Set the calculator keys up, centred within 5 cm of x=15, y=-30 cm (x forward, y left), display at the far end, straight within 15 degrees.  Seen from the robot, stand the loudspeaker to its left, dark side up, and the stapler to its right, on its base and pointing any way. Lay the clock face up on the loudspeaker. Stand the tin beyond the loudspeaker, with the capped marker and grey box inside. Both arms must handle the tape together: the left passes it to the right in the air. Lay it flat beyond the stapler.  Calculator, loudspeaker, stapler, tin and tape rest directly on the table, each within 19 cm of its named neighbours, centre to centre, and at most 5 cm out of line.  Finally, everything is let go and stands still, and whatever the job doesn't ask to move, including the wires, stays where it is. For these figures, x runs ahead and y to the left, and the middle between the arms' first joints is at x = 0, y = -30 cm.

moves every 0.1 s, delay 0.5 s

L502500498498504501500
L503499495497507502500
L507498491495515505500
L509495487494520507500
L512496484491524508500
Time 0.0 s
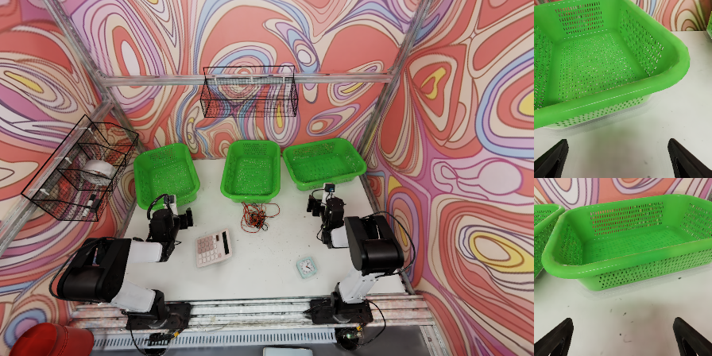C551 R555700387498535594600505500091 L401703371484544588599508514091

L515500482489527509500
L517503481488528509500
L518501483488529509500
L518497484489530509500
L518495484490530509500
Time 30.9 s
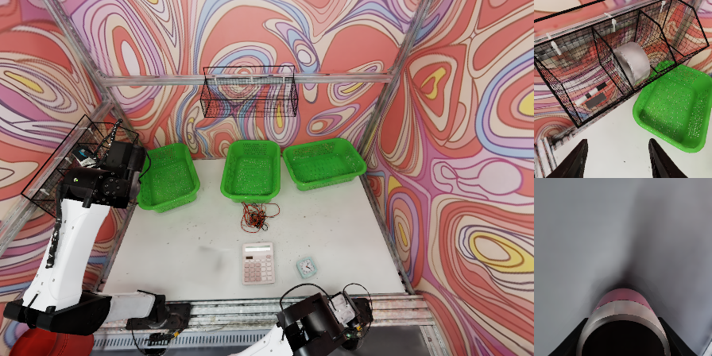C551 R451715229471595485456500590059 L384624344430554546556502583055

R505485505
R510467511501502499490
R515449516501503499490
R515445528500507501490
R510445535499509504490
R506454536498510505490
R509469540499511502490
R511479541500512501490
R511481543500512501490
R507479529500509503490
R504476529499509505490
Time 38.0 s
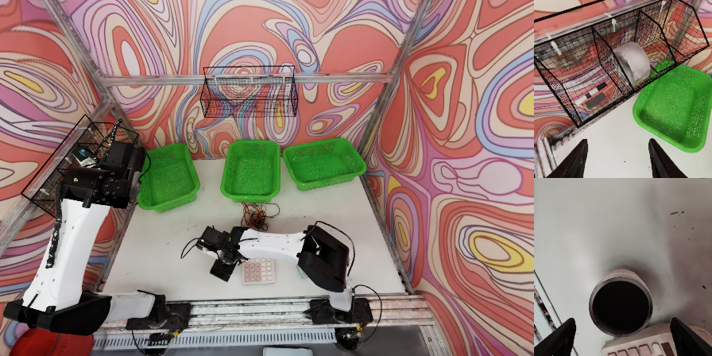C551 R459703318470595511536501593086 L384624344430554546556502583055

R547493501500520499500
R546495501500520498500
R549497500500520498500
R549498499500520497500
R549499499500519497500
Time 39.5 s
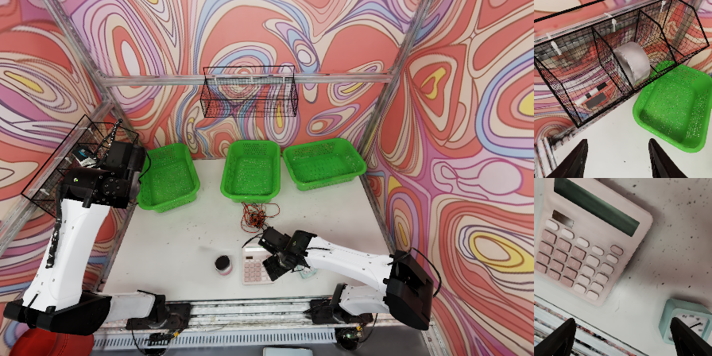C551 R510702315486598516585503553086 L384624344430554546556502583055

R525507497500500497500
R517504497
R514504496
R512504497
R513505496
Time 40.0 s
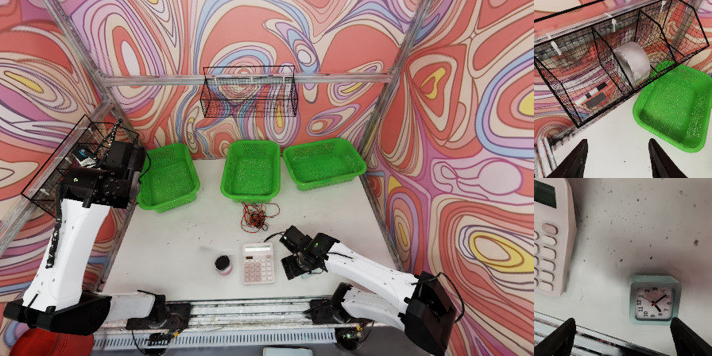C551 R526705315491598517593502538086 L384624344430554546556502583055

R513504497
R512504497
R512504497
R510503497
R507502498
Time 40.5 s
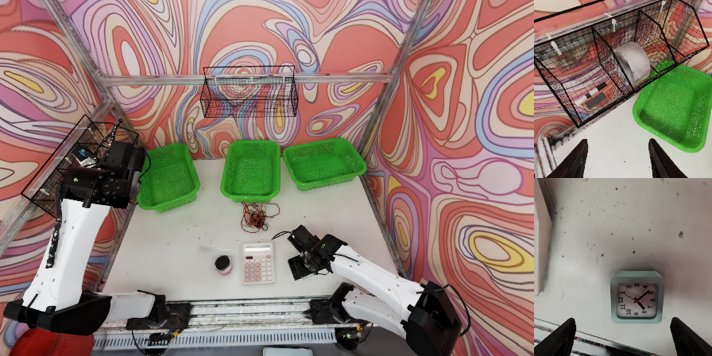C551 R531707315492598517593501537086 L384624344430554546556502583055

R504501498
R503501497
R503501497
R503501497
R503501498
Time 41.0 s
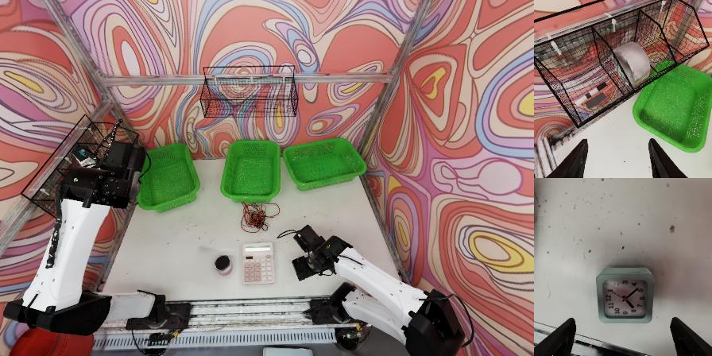C551 R535708315492598517593501537086 L384624344430554546556502583055

R503500498
R502500499
R502500499
hold
hold
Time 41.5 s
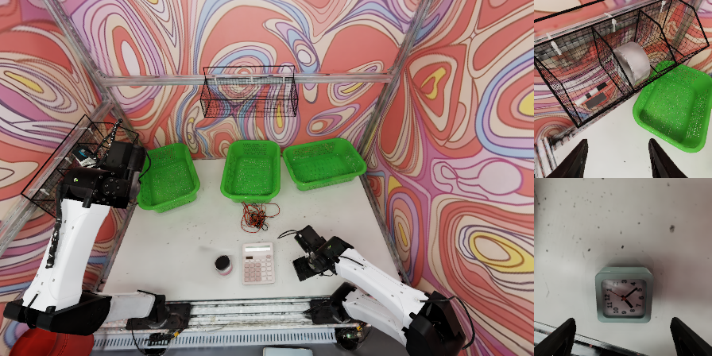C551 R535708314492598517593501538086 L384624344430554546556502583055

hold
R500503502
R499505503501501500500
R498508505
R497508507
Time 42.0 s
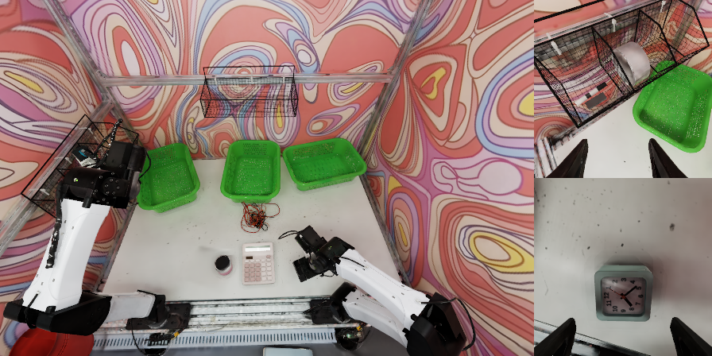C551 R535708314492598517592501538086 L384624344430554546556502583055

R496507508
R496506508
R496507508
R496508507502501501500
R496508507
R496508507
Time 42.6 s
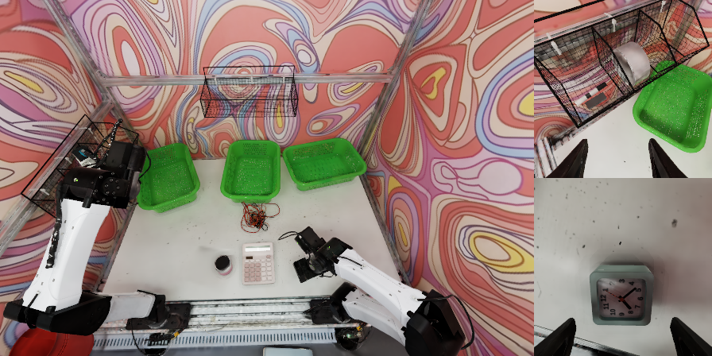C551 R536711314493599516593500538086 L384624344430554546556502583055

R496508508
R496508507
R496507507
R496507507
R496508507
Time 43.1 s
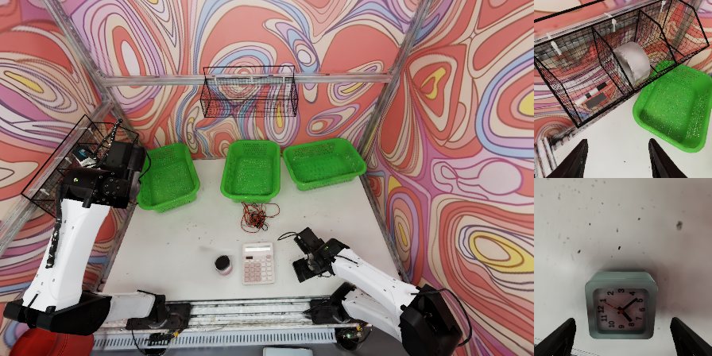C551 R535714315493599516593500537086 L384624344430554546556502583055

R497507507
R497504506
R496501506
R496500505502500501463
R497500503501500500463
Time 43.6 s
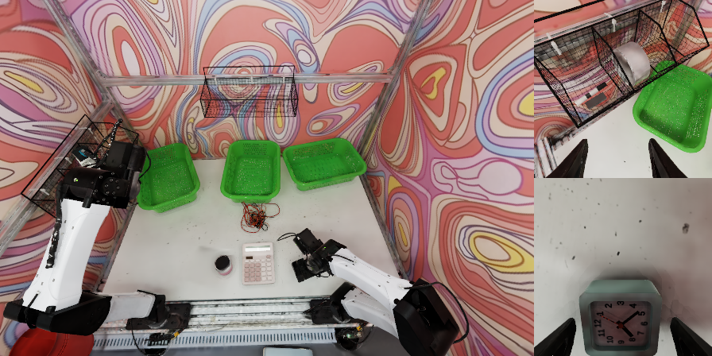C551 R535717316493598516593500537086 L384624344430554546556502583055

R497500503501500500480
R498500503501500500488
R498500503501500500488
R498500503501500500488
R498500503
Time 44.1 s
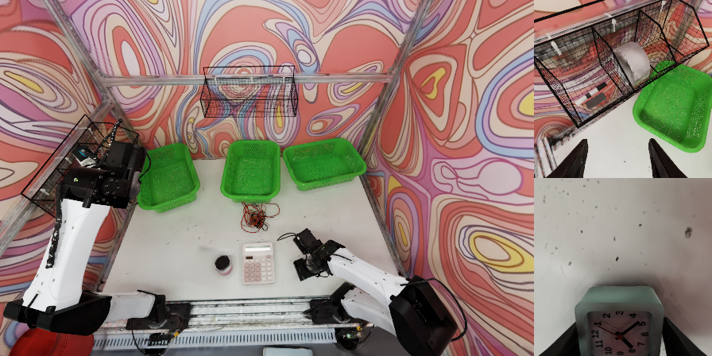C551 R535719317493598517593500537065 L384624344430554546556502583055

R498500503
R498500503
R498500503
R498500503
R498500503
R498500503
R498500503
R497489503
R495479503
R490459503
R485443504
R475447503501499501490
R471461498499498500490
R476479494497498498490
R473488496498498497490
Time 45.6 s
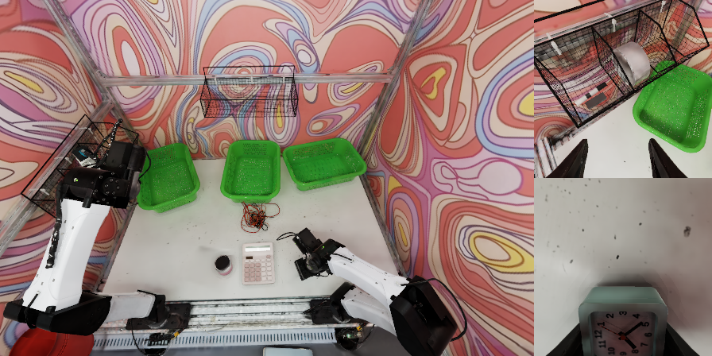C551 R534716316494599516593500538061 L384624344430554546556502583055

R466490500500498499490
R457490503501496500490
R468490504
R465489506503499503490
R462489506503498503490
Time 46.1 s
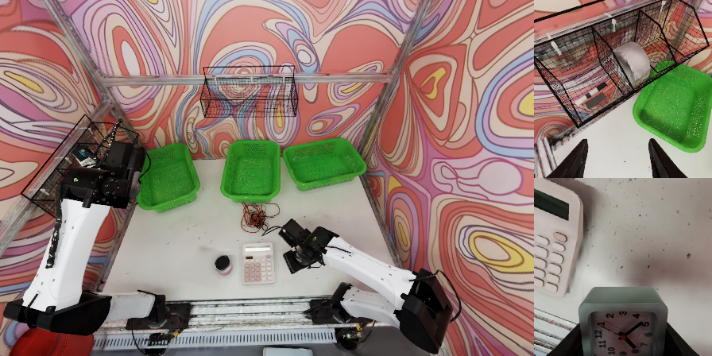C551 R522701317492598516589500545061 L384624344430554546556502583055

R452489506502495502490
R463491506502497503490
R463490505503497503490
R461490504502496503490
R452490503502495502490
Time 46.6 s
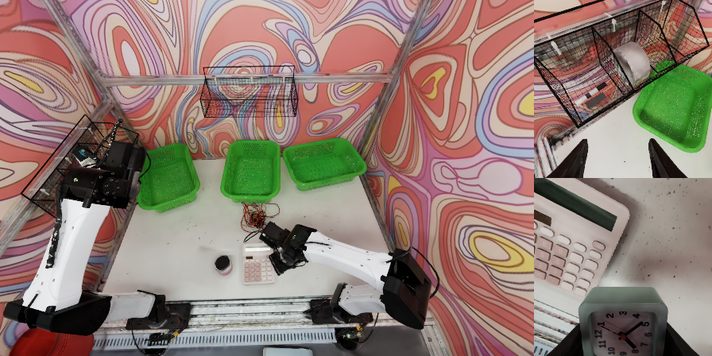C551 R510700316493599514586499551061 L384624344430554546556502583055

R464492503502497502490
R466492502501497502490
R463491502501496502490
R453490503501494502490
R465492501501495502490
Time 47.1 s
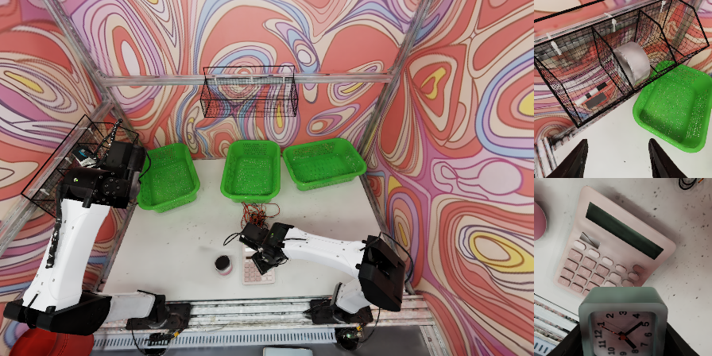C551 R496699317491599514582499558061 L384624344430554546556502583055

R467493500501495501490
R464492499500494500490
R454492499500492500490
R465494498500493501490
R472498497500494500490
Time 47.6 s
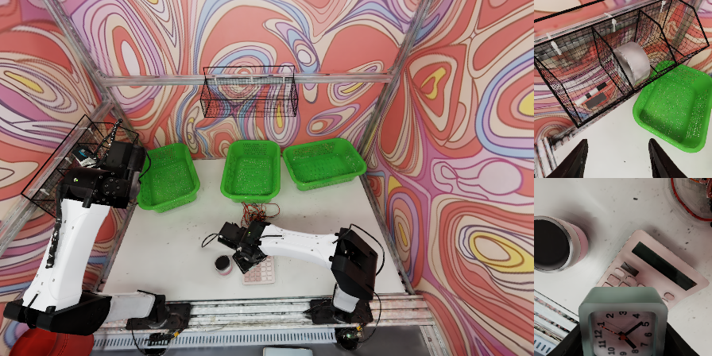C551 R480698318489598514578500563061 L384624344430554546556502583055

R476501497499495499490
R470502498499495500490
R474502497500495500490
R482505495500496500490
R488506496
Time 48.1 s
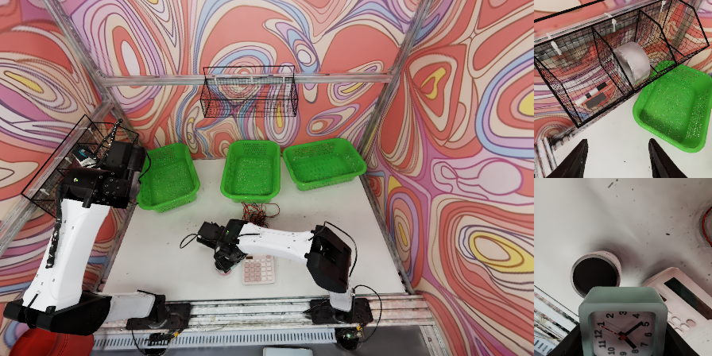C551 R466697318487598514573500569061 L384624344430554546556502583055

R490507497
R491508498
R490508498
R491507498
R493508497
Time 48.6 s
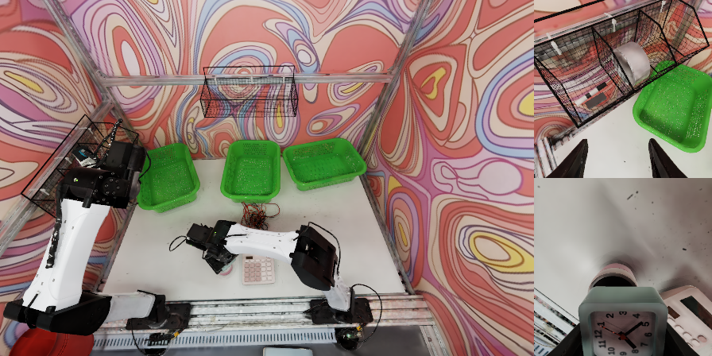C551 R459699318488598514570499572061 L384624344430554546556502583055

R494509497
R496510496
R496508496
R496506496
R496505497
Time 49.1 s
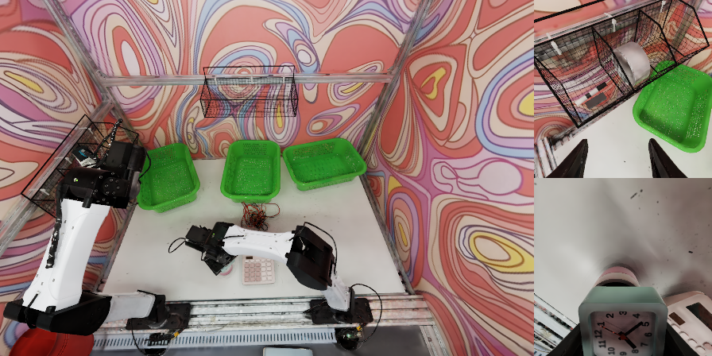C551 R458702318488598513570499572061 L384624344430554546556502583055

R497504497
R497504497
R497504497
R498503498
hold
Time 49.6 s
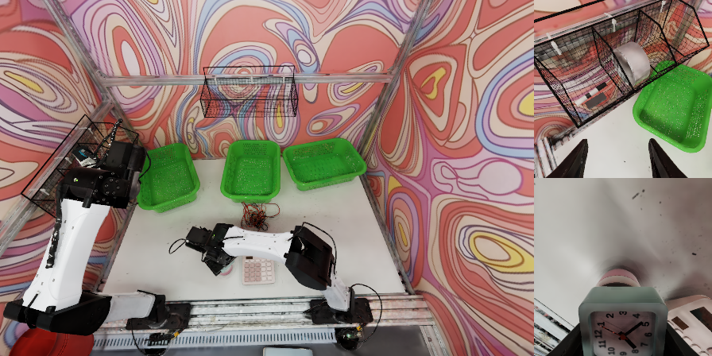C551 R457703318487598514569499572061 L384624344430554546556502583055

hold
hold
hold
R500499500499501501522
R500499500499500501522
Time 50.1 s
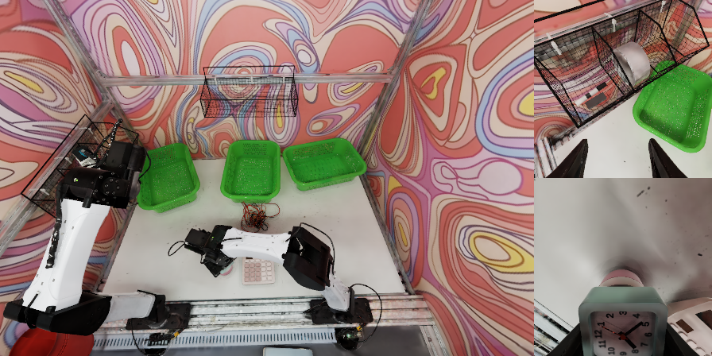C551 R457704318488598513569499573061 L384624344430554546556502583055

R500499500500500500516
hold
hold
hold
R503488500
R506478499
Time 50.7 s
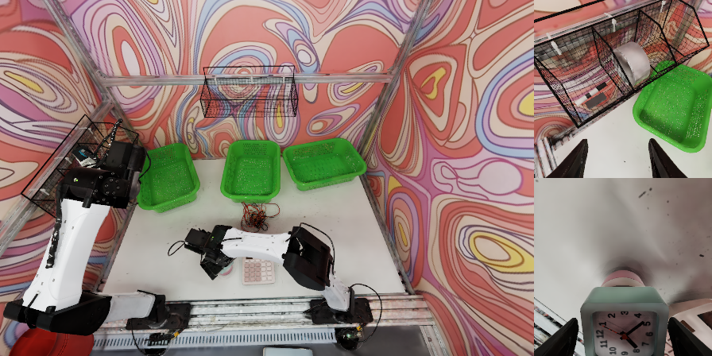C551 R456704317487598513569500573081 L384624344430554546556502583055

R513464492500498500500
R520453485500495501500
R527458475501490502485
R530468467500486502485
R535485462500484500491
R525495473499488499500
R523498475499488500500
R522495474500487501500
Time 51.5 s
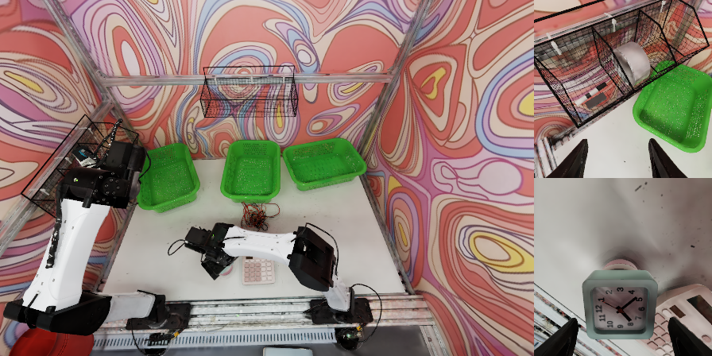C551 R459698316488598512567499574078 L384624344430554546556502583055

R528494467500484502500
R518491474500487503500
R518492475500487503500
R520495474500487502500
R529498467500485501500
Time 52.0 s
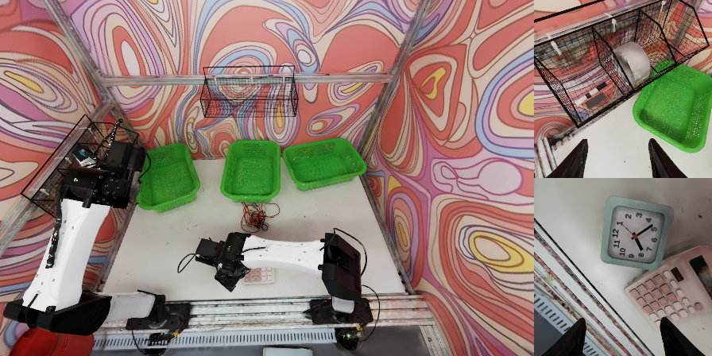C551 R471694304488599510554499584067 L384624344430554546556502583055

R521495475499488502500
R521494476499488502500
R523496474499488501500
R530499467499485500500
R522497474499488501500
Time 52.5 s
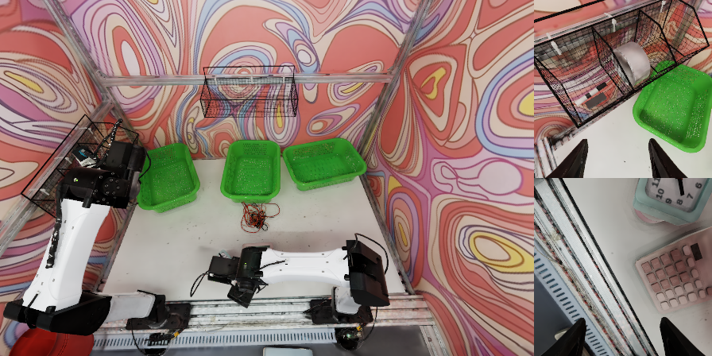C551 R481694293486599507539499592067 L384624344430554546556502583055

R523497476499489501500
R526498474500489500500
R532500468500486500500
R524498477500490500500
R524502480500494500500
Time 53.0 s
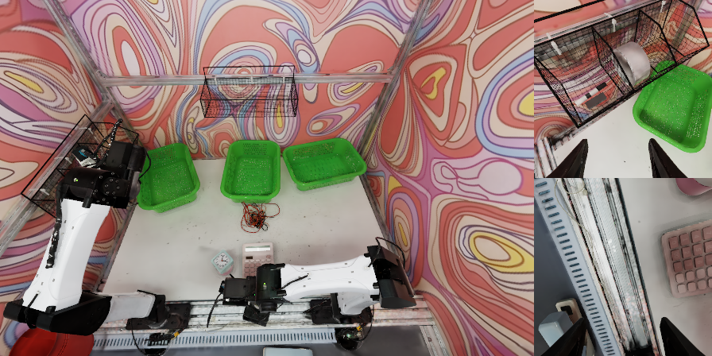C551 R490693282485599504521499598067 L384624344430554546556502583055

R526506478500496499500
R531510471500495499500
R529511471
R524511476
R520511482500504502500
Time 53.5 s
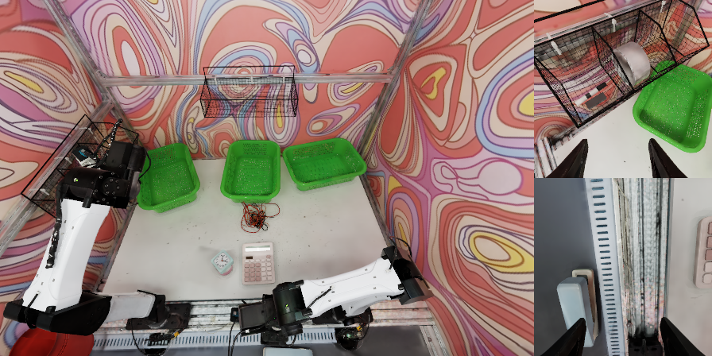C551 R499693271484599501503500600067 L384624344430554546556502583055

R514509486500505503500
R510507489499505503500
R504503494499505503500
R503503496500505503500
R503503496500504503500
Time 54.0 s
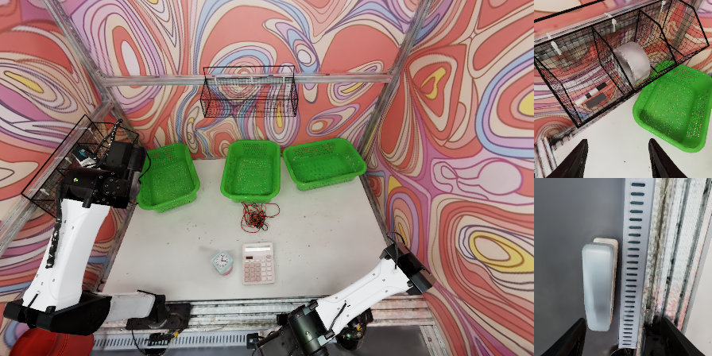C551 R512698258488599500492499600067 L384624344430554546556502583055

R505504495500503503500
R504503496500504503500
R504503496500504503500
R503502496500503503500
R503502497500503502500
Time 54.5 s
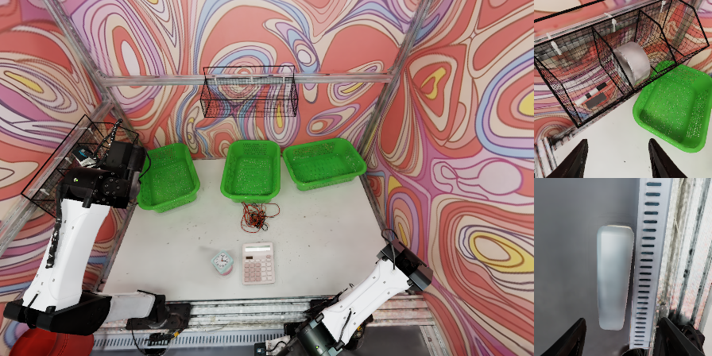C551 R515701255487599499494500600067 L384624344430554546556502583055

R502501500500503502500
R501501502500503502500
R500501503501502502500
R500500502
R500499502
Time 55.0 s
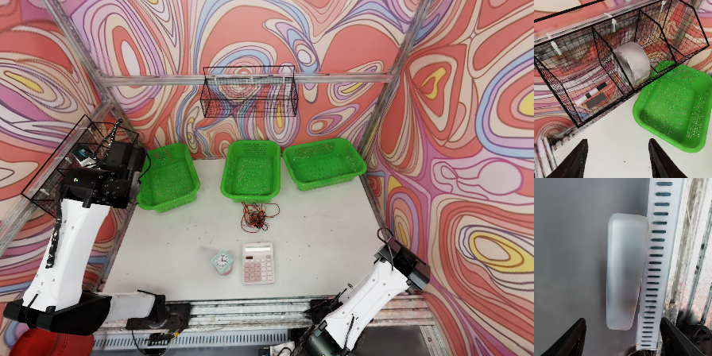C551 R518702252486599499495500600067 L384624344430554546556502583055

R500499502
R500499502
R500499502
hold
hold
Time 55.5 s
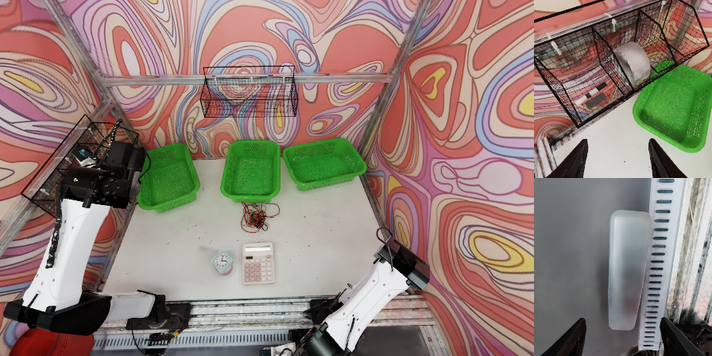C551 R518703252486599500496500600067 L384624344430554546556502583055

hold
hold
R497501500500501500500
R494502500500502500500
R494503500
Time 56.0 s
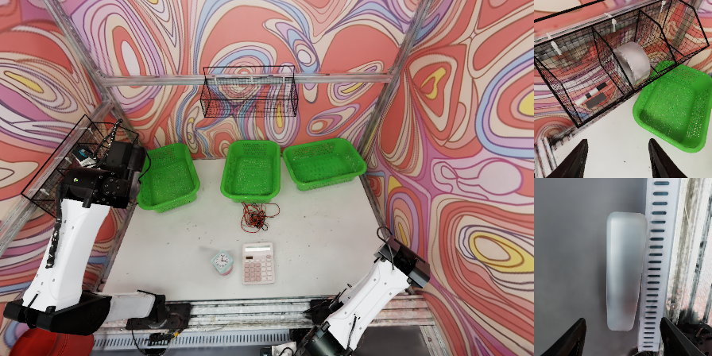C551 R518703252484599500497499600067 L384624344430554546556502583055

R492504499500502499500
R491506500500503499500
R490506500500503500500
R490506498499503500500
R490506498
R492506499
R494507499
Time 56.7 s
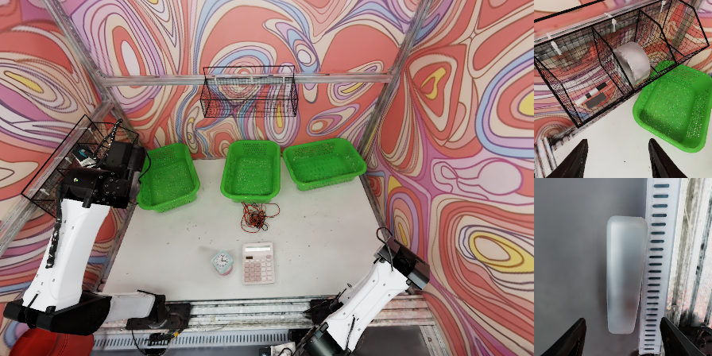C551 R517703252484599501498499600067 L384624344430554546556502583055

R496508500
R497511500
R497512500
R496512500
R496510499
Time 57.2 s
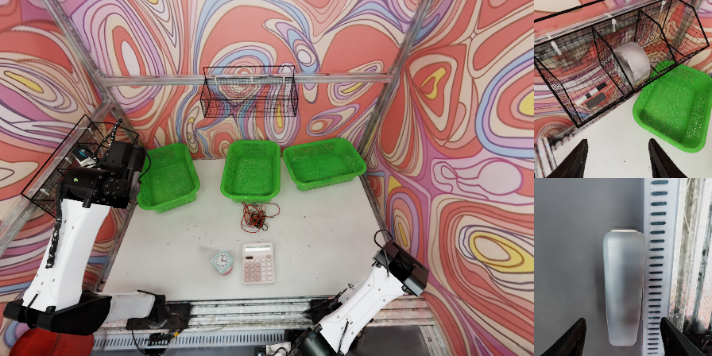C551 R514705252484599501501500600067 L384624344430554546556502583055

R496509499
R496510499
R497511499
R497512500
R497512499
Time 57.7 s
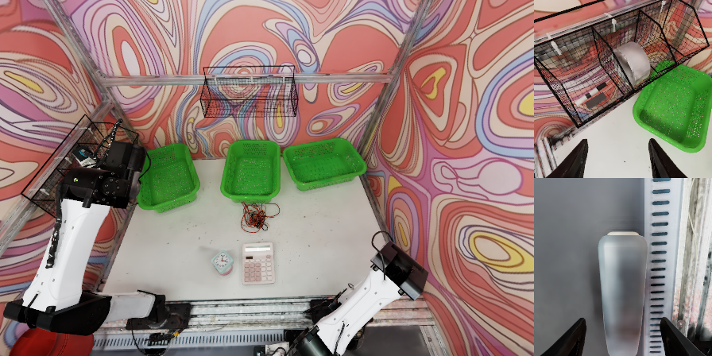C551 R513709252484599501502499600067 L384624344430554546556502583055

R496510499
R497510499
R497510499
R497510499
R498507500
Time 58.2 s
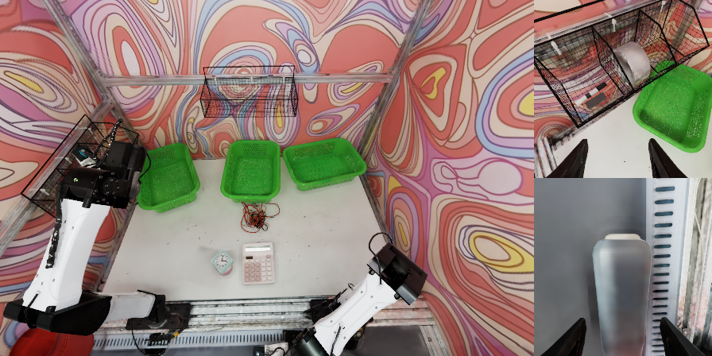C551 R513712252484599501503499600067 L384624344430554546556502583055

R498505499
R499503500500500499460
R499503500500500499460
R500503500500500498475
R500503500500500498489
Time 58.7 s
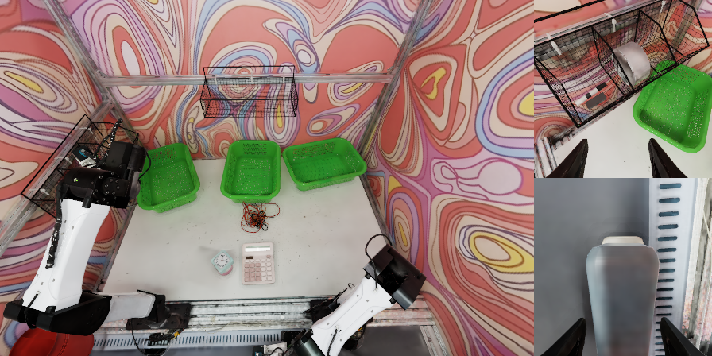C551 R512715252484599501503499600067 L384624344430554546556502583055

R500503500500500498489
R500503500500500498489
R500503500
R500503500
R500503500
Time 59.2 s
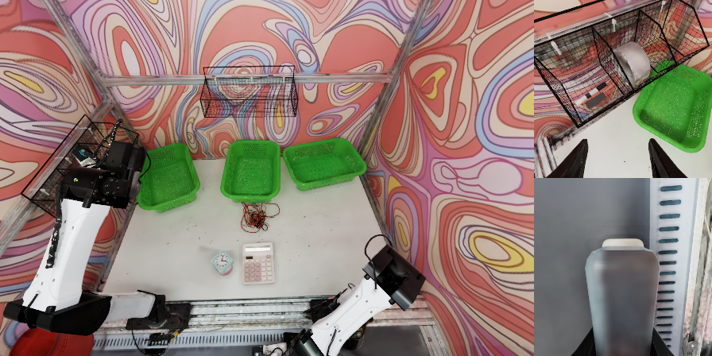C551 R512715252483599501503500600034 L384624344430554546556502583055

R500503500
R500503500
R500503500
R500503500
R500503500
R499491500
R498479500
R495459501
R493442502499502500490
R490443510498507502490
R491453520499513502490
R495471533500519499490
R496482539501522498490
R493484540500525500490
R488481538499525503490
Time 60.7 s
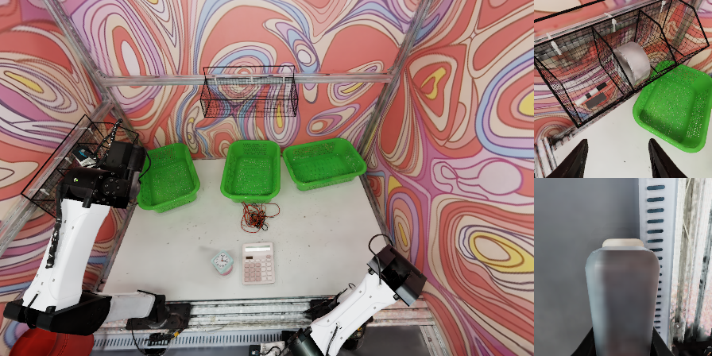C551 R509703252484599501506500600034 L384624344430554546556502583055

R485479537499525504490
R483479537499525505490
R485481537500526505490
R489484537500526504490
R496488538501526502490
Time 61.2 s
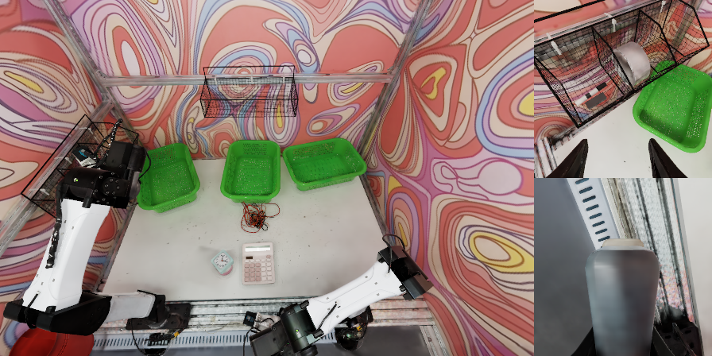C551 R507699266489599506532497595034 L384624344430554546556502583055

R502490539501526502490
R510493538501525502490
R517495538502525503490
R515495526502518503490
R519497525502517502490
